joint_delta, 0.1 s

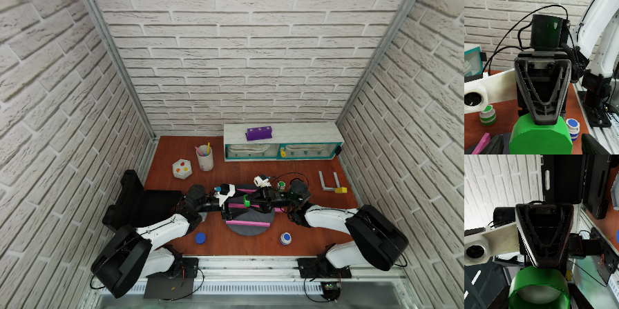R joints 35 83 26 61 -61 96, 191 3 212, -8 100 4, -6 3 -100, 44. L joints -32 70 21 47 52 -2, 190 20 209, 9 -100 -2, -99 -9 7, 67. Camera -117 65 879, 63 0 -78, 0 -100 0

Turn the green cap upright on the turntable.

R500500500500500500489 L498502504508499502466
